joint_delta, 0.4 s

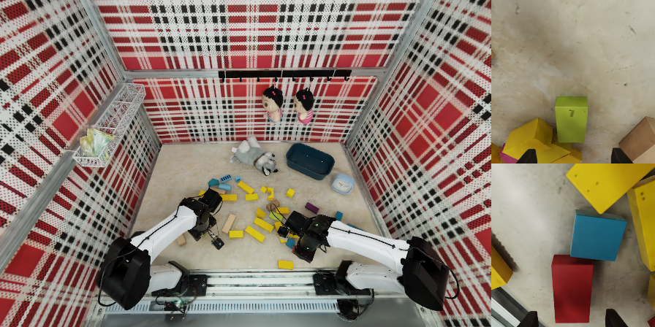R joints 50 70 37 -57 0 -10, 112 -173 42, 1 0 -100, 86 -51 0, 45. L joints -28 74 44 -57 -11 106, 196 237 65, 14 15 -98, -72 69 0, 51. Camera -119 52 888, 63 0 -78, 0 -100 -1

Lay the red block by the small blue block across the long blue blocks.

R501527455569505501499 L500500500500500500499
